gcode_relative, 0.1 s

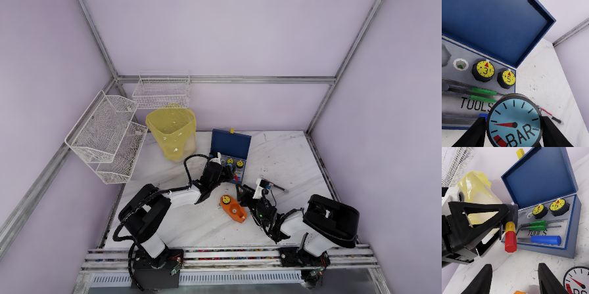R 268 -54 125, 90 42 -14, 24 -72 -65, 46. L 361 3 136, 72 -54 -45, -20 -77 61, 51. Camera -128 64 901, 64 -2 -77, -2 -100 2

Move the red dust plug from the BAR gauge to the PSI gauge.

T1 G91 G1 X0.0 Y0.0 Z0.0 A0.1 B0.0 C-0.1 S45.1
T2 G91 G1 X0.0 Y0.0 Z0.0 A0.0 B0.0 C0.0 S10.0
